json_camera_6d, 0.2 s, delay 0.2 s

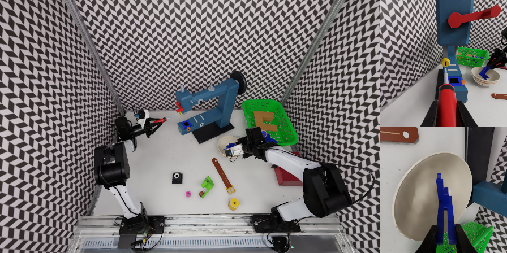R 265 108 910, -23 5 97, -29 -96 -2, 26. L -163 -24 869, 89 -37 28, 47 69 -56, 22. Camera 884, -2 -63 -78
{"right": {"position": [0.265, 0.108, 0.910], "rotation": [-0.930, 0.288, -0.231, -0.291, -0.957, -0.021], "gripper": 0.026}, "left": {"position": [-0.163, -0.024, 0.869], "rotation": [-0.011, -0.625, -0.781, 0.465, 0.688, -0.557], "gripper": 0.022}}

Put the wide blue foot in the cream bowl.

{"right": {"position": [0.267, 0.099, 0.917], "rotation": [-0.932, 0.287, -0.220, -0.282, -0.958, -0.054], "gripper": 0.000}, "left": {"position": [-0.163, -0.024, 0.869], "rotation": [-0.010, -0.623, -0.782, 0.465, 0.690, -0.555], "gripper": 0.000}}
